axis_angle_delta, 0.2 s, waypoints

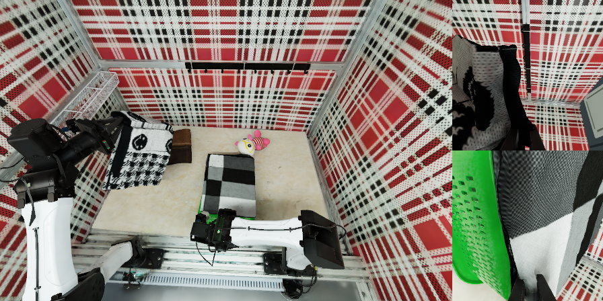R 157 -59 134, 70 -8 -71, 71 -6 70, 9. L 296 277 497, 91 -41 -11, 10 -3 99, 9. Camera -90 -62 862, 62 3 -79, 4 -100 0

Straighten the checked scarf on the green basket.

right gripper: 0.0
left position: 0.0 0.0 0.0; gripper: 0.0
